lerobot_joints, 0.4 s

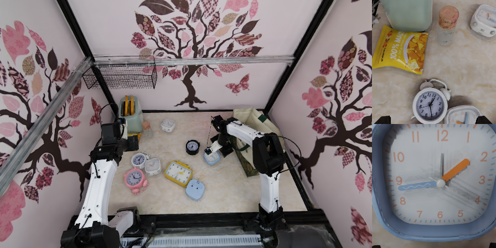R joints 23 121 93 -62 0 -97, 368 -151 58, 0 0 -100, 87 49 0, 88. L joints 7 65 63 -45 2 2, 317 332 250, 69 4 -72, 6 -100 0, 70. Camera -116 60 891, 64 -1 -77, -2 -100 -1
{"right_j1.pos": 22.5, "right_j2.pos": 120.6, "right_j3.pos": 92.6, "right_j4.pos": -62.2, "right_j5.pos": 0.4, "right_j6.pos": -96.6, "right_grip.pos": 97, "left_j1.pos": 7.3, "left_j2.pos": 64.7, "left_j3.pos": 62.6, "left_j4.pos": -44.7, "left_j5.pos": 2.3, "left_j6.pos": 1.8, "left_grip.pos": 77}

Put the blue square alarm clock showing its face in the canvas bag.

{"right_j1.pos": 22.2, "right_j2.pos": 123.6, "right_j3.pos": 90.7, "right_j4.pos": -57.3, "right_j5.pos": 0.3, "right_j6.pos": -96.8, "right_grip.pos": 98, "left_j1.pos": 7.3, "left_j2.pos": 64.7, "left_j3.pos": 62.6, "left_j4.pos": -44.7, "left_j5.pos": 2.3, "left_j6.pos": 1.8, "left_grip.pos": 78}
